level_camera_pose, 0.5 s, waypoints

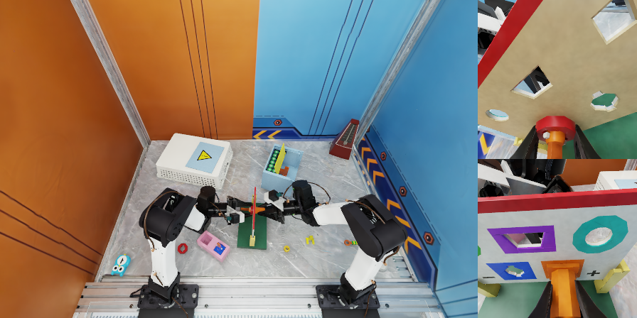R 86 810 409, -94 34 8, 9 2 100, 24. L 38 811 412, 98 16 8, -5 69 -72, 37. Camera 900, 0 77 64, 100 0 0
R522703352406534508509502600024 L510703353598516508495569428037

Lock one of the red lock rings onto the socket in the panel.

R521702352406533506507502600000 L510702353598522500492534406000
